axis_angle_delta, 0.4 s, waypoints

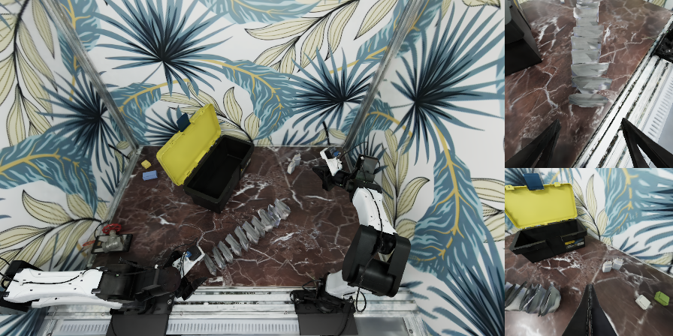R 401 -301 235, 69 62 -38, 67 -74 0, 0. L 80 118 123, 44 -55 -71, -78 -63 0, 83. Camera -118 -58 894, 62 -1 -78, -1 -100 0

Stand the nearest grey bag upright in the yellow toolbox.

right position: 0.0 0.0 0.0; rotation: 0.35 0.91 -0.24 0.1
left position: 2.3 -2.6 -4.8; rotation: -0.16 0.07 -0.98 2.5; gripper: 8.4
